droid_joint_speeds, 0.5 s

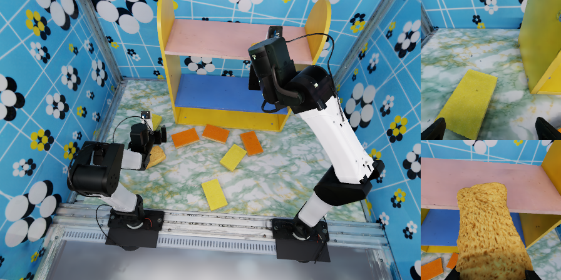R joints 48 97 132 -72 44 25, 338 -105 449, 90 -4 -44, -2 -100 5, 49. L joints -1 87 20 44 -3 -1, 376 302 79, 91 4 -41, 3 -100 -1, 94. Camera -175 25 871, 53 2 -85, 6 -100 1

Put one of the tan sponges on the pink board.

[-0.01, 0.02, 0.02, 0.01, -0.01, -0.01, 0.51, 0.00, 0.00, 0.00, 0.00, 0.00, 0.00, 0.00]
